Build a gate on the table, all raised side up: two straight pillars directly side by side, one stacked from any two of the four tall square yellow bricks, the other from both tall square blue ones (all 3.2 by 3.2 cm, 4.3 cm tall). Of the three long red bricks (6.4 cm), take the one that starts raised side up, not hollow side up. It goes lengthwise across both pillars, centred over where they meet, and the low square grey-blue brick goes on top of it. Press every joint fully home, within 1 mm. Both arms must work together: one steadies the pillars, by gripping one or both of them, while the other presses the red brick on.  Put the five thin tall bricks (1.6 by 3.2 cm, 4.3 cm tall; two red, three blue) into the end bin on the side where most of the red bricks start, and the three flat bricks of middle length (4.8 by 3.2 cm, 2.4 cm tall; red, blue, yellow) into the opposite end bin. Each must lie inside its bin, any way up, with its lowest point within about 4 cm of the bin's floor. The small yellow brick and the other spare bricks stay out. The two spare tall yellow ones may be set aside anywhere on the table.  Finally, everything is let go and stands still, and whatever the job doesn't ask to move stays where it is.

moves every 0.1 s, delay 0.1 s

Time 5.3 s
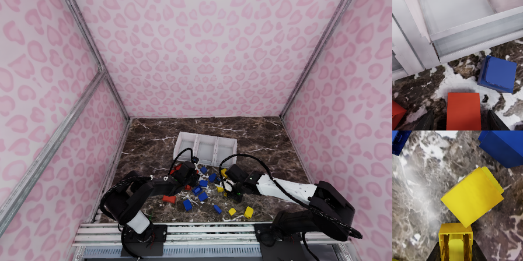C551 R539717320474596511539500592031 L494720350532575558586502450056

R501489497 L503499500501502499460
R502471497 L502499500500501500463
R502453498 L501500500500500500470
R498433511500499500490 L500494500500500500470
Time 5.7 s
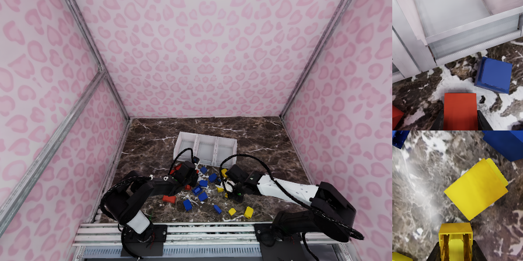C551 R541714318476597509539501592031 L495720350534574558586501448031

R498424521500498499490 L500488500500500500470
R503430535498496495490 L500471499
R510440545496493491490 L499456499
R512460556494490487490 L498440501499503501490
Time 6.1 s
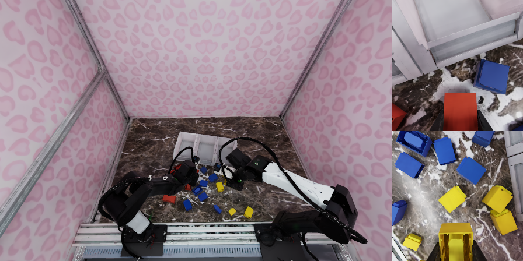C551 R537691331475596512540499592031 L496714351535573559586501448031

R512471562494487486490 L495437502497506503490
R511486566494486486490 L488439505491515508490
R512494569494485486490 L483443506487522512490
R512507568495485486490 L481455509484533517490
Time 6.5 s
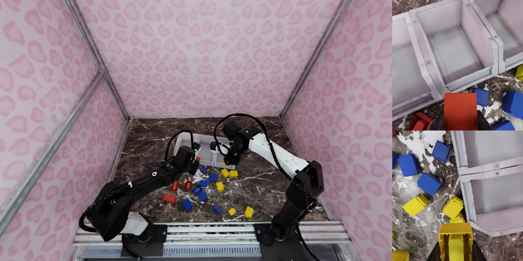C551 R537686357484599506532500595031 L495688359539572558581502442031

R513517566496485486490 L482470507481542521490
R514527550496487487490 L482498504478549526490
R514532539497489489490 L481514500477553527490
R514531522497492492490 L481526498479555528490
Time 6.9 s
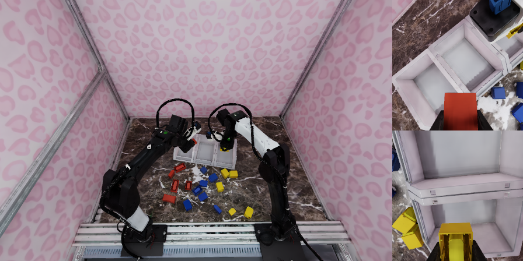C551 R537697378494600501523500597031 L491676375540584536554510416031

R513528515499495495490 L480530498481555527490
R511527514501496497490 L480543497484552526490
R509530515501497498490 L478553496487549525490
R508528514501498498490 L479556491489538521490
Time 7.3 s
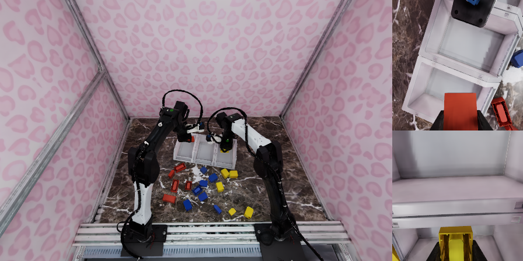C551 R539707381497600500520501598031 L488687385529595511506510401031

R508524512 L482552492491528516490
R508513508 L486542494493517510490
R507504506 L491536497495509506490
R507500504 L494536500496504504490
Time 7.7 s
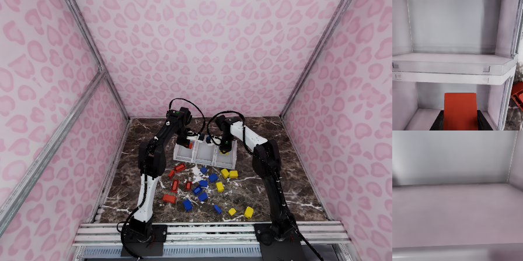C551 R539713384497600501519500598031 L485702387519598502482506402031

R508500502 L495539499495502503490
R508500501 L496537497494501503490
R509500500499498498490 L495531495494500503490
R508500500 L495520492494500503490
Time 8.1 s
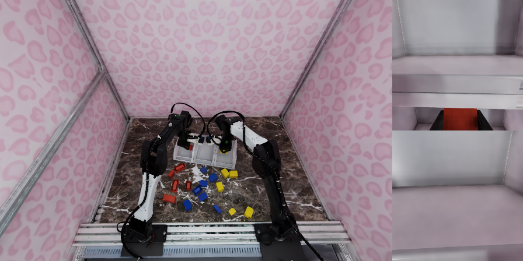C551 R539713384497600501519499598031 L485711390519598502480506402031

R506500499 L494512490494499503490
R503500498 L494508488494499503490
R500500498 L494508487494499503490
L494508486493499503490
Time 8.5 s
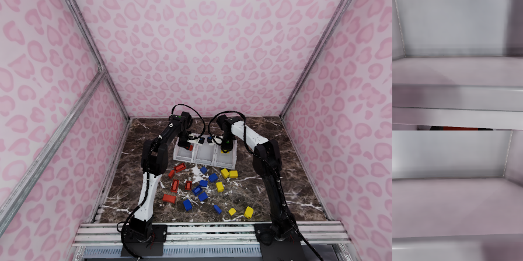C551 R541713384498600500518500598031 L486712391519598504480508402031

R499498500 L493508485493499503490
R499497501 L494506486493499503490
R499497502 L495505487494499502490
R499497502 L496503492496499501490
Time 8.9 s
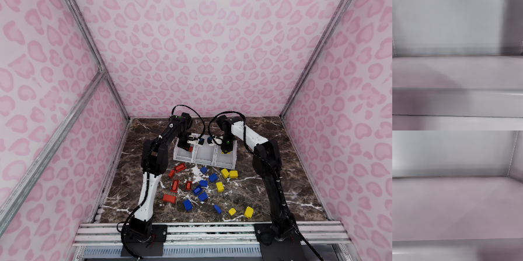C551 R541714384499600500518501598031 L485714388517599500480503402031

R499498502 L498502495
R499499501 L499500498
hold
L501498501
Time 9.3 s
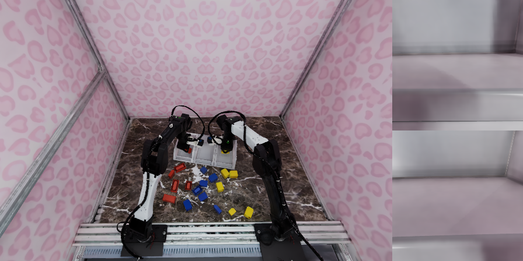C551 R541713384498600500518500598031 L484714387516599498480501402031

L501498501
L501498501
L501498501
L501498501
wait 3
R500498500500501500514 L501498500500501500515
R500497500500501500514 L501497500500501500515
R500494500500501500513 L501492501500501500513
R500491500 L501488502
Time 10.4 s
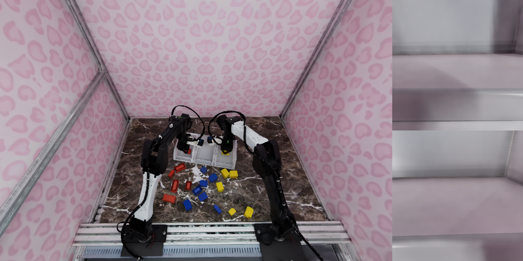C551 R541713385498600501518500598043 L484714387516599497480501402044

R501479498 L501473500
R501469496 L500463496
R501456489 L498451484499499499500
R501450480497500499500 L497445473498497499500
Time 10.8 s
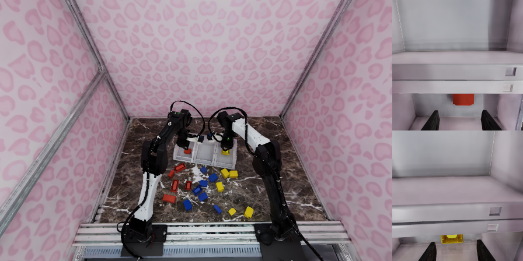C551 R540703387496600504518496598044 L484703389517598501481504402044

R502457473495500498500 L502458458496485492508
R501462470495500497500 L510463451498474485508
R500474476496500498500 L519476448501462480519
R501482482497501498500 L529483460507454478515
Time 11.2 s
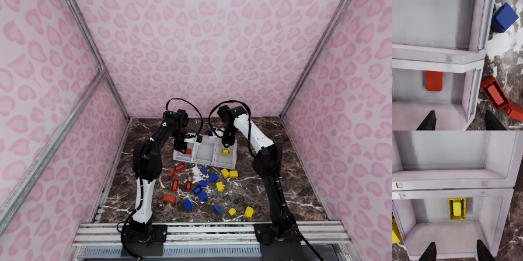C551 R540693382498600501517499599044 L481695370523597496502495400059

R502487488 L536490468511448480508
R502488492 L540492472513445481500
R501489494 L539491474513442484500
R501490494 L534490476513439488500
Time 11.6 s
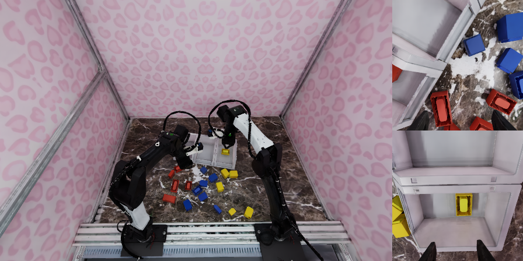C551 R540692380498600499518501598044 L489697350531594512547496412066

R501490494 L530490477512437490500
R501491494 L525492475511435492500
R501492494 L520495472508433493500
R502495495 L516496469507431495500
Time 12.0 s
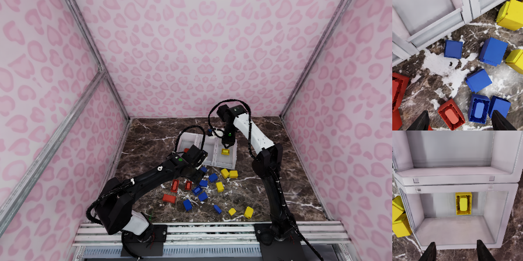C551 R540690380498600501518499598044 L500697334521593531584499446066

R503499495 L511498466503431496500
R503501495 L508500462499431498500
R503502495 L507502461494433498500
R503502495 L505503459491435497500
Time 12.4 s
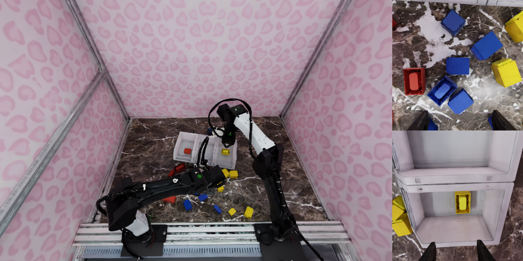C551 R540690380498600502518498598044 L508698320503594533600497501066

R503502495 L497515472491446499500
R503502495 L493527482492458501500
R503502495 L490532494495473503500
R503502495 L492531501497484504500
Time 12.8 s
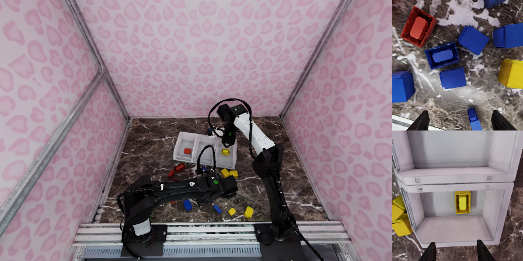C551 R540690380498600502518498598044 L510704312491597523590498544066

R503502495 L493523504499491503500
R503502495 L495517505500496502500
R503502495 L497510503
R503502495 L497508501
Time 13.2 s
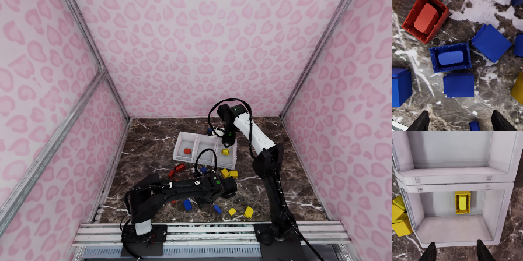C551 R540690380498600502518498598044 L509709313488597521586499550066

R503502495 L496506501
R503501495 L495506501
R502500496 L495506501
R502500496 L495506501
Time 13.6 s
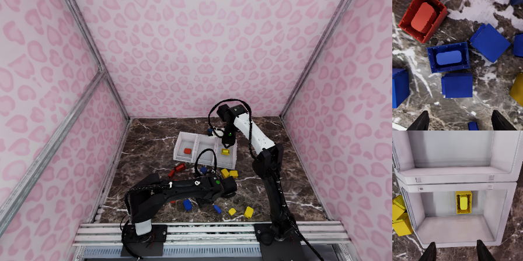C551 R540690380498600501518499598044 L509709313489597521586499550066

R502499496 L496505501
R502499496 L497503501
R502499496 L498501502
R502499496 L498500502
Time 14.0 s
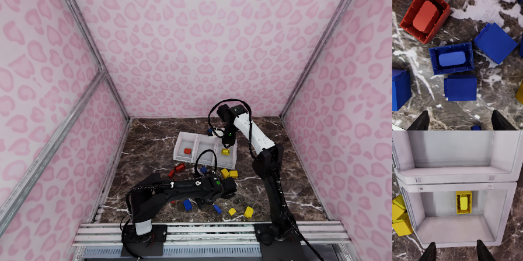C551 R540690380498600501518499598044 L508710313487597520586501550066

R502499496 L499499502
R502499496 L499499502
R502499496
R502499496
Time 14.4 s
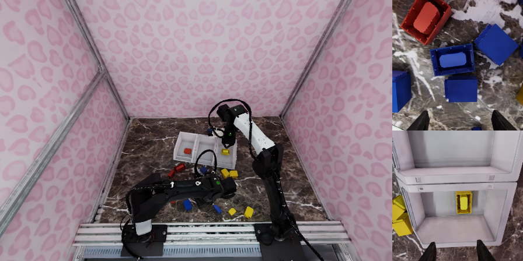C551 R540690380498600501518499598044 L508710313487597521586501551066

R502499496
R502499496
R502499496
R502500496 L499506501
R502500496 L499512503
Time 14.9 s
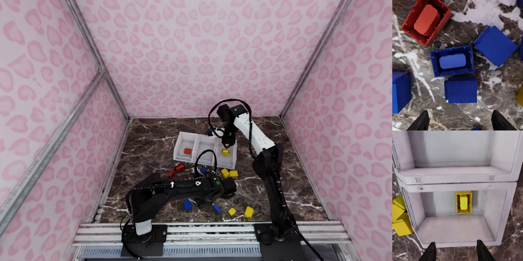C551 R540690380498600501518499598044 L508710314487597521586501551066

R502500496 L498518505
R502500496 L499521506
R502501496 L500522506
R502501496 L502521507
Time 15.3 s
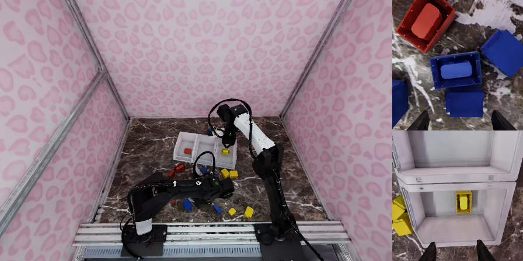C551 R540690380498600502518499598044 L506716315485597521585502552066

R502501497 L503514505
R502501496 L504508504
R502501496 L504503502
R502501496 L503501501
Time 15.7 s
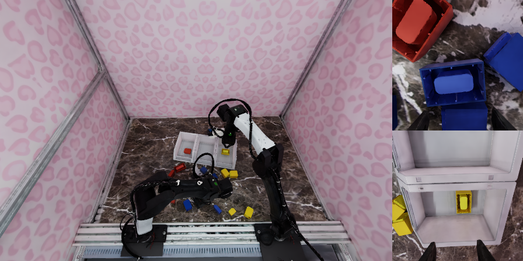C551 R540690380498600502518499598044 L506720316486597521585501552066

R502501496 L502501500500501500460
R502501496 L501501500500501500460
R502501496 L501501500500501500460
R502501496 L501501500500501500460
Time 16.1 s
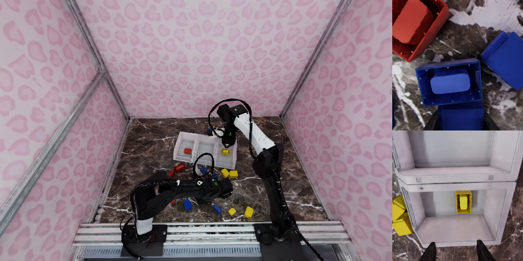C551 R540690380498600502518499598044 L506720316487597521585500552042

R502501496 L501501500500501500460
R502501496 L501501499500501500460
R502501496 L501495499
R502501496 L500489499
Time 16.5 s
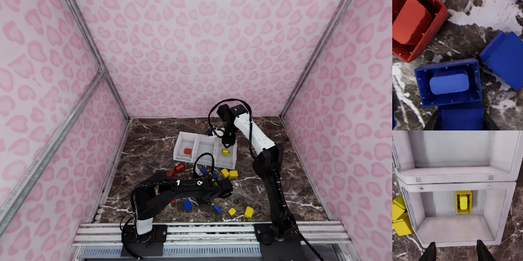C551 R540690380498600502518499598044 L506720316487597522586500551042

R502501496 L500472499
R502501497 L500455499
R502501496 L498438507500497499490
R502501496 L493428513499494498490
R502501496 L481428527497488498490
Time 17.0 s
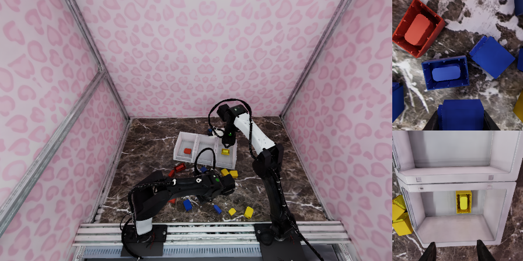C551 R540690380498600502518499598044 L508707319488597522585499553042

R502501496 L471433537494484499490
R502501496 L465447546492480498490
R502501496 L464459550490478496490
R502500497 L465478552489477495490
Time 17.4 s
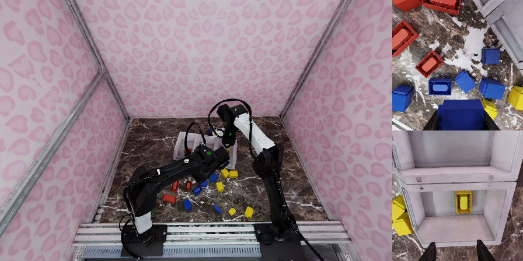C551 R540690380498600501518499598044 L500688339488597519570495571042

R502500497 L468491553487477494490
R499502486499500502500 L472499554488476492490
R496503475499499503500 L476501556490476490490
R487505457502499509527 L478509555492476489490
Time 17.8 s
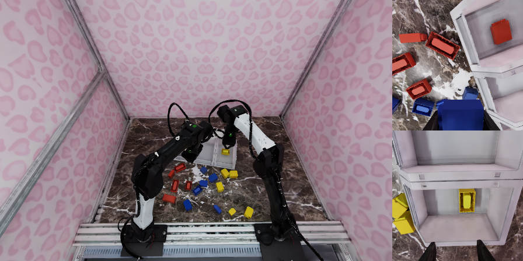C551 R543692372502600493518507598044 L489688362489599508547498588042

R470501459511499517527 L479515555493476489490
R453504462517499524515 L485523544494479490490
R441506473521500529500 L491526536495482490490
R429510483520502532500 L501527520496489492490
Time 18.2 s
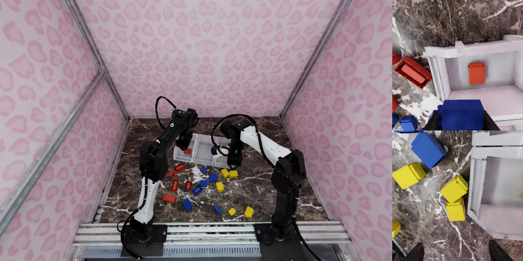C551 R542693345496599488515512598070 L479697380494600501526501597042

R421512486519502534500 L508526514499493493490
R409510494518503536500 L513526511501497494490
R402507497517503537500 L512528511501497494490
R394502505516503536500 L511526510501498495490
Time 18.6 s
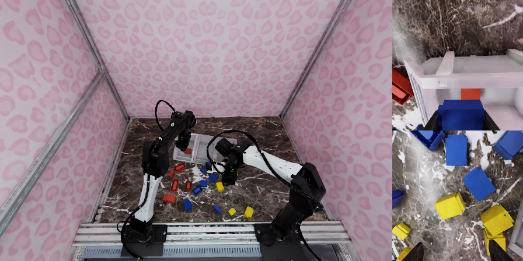C551 R528700330479597493512510599070 L480706384497600500522501597042

R391498508515503536500 L510522508500498495490
R396502513513503531500 L508511506500498496490
R403511517511502527500 L507503504501498496490
R420515521509502521500 L506499501500498496490
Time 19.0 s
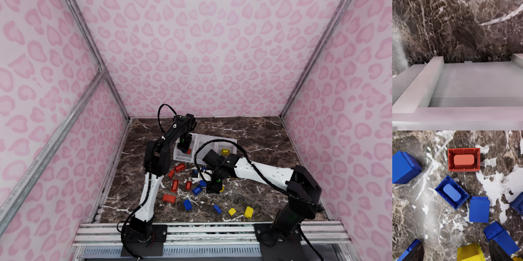C551 R507705324464593497510507599070 L481713386497600499522501597042

R431509524509502520500 L506496501500498496490
R441496526510502520500 L505496499500498496490
R445488527511501520500 L505496499500498496490
R450485525511501520500 L505496499500498497490
